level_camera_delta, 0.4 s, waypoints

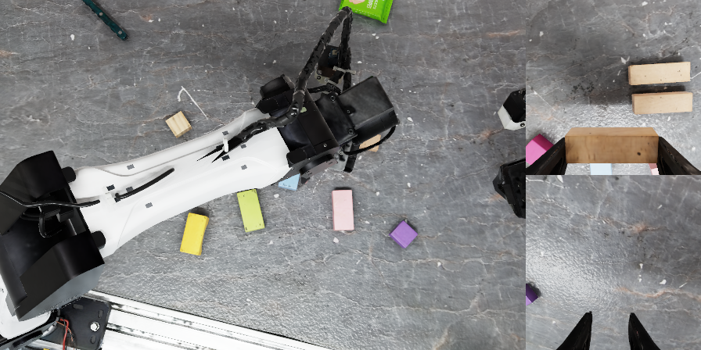R 341 662 111, -6 99 16, 95 0 31, 34. L 71 688 186, 12 94 31, 96 -3 -28, 74. Camera 755, 0 98 18, 100 0 0

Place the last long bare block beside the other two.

R500500500500500500499 L559516467500493503490
